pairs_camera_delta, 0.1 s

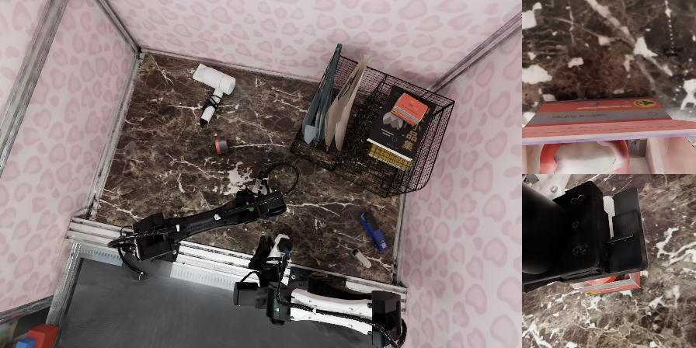R 15 210 892, -6 -68 73, 88 30 36, 21. L -8 106 998, 10 1 99, 97 24 -10, 96. Camera 1068, 0 -18 -98

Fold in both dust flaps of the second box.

R: position x=+0 y=+0 z=+0 grip=-1 | L: position x=-6 y=-4 z=-4 rotation rx=+0.9 ry=-2.0 rz=-0.6 grip=+1
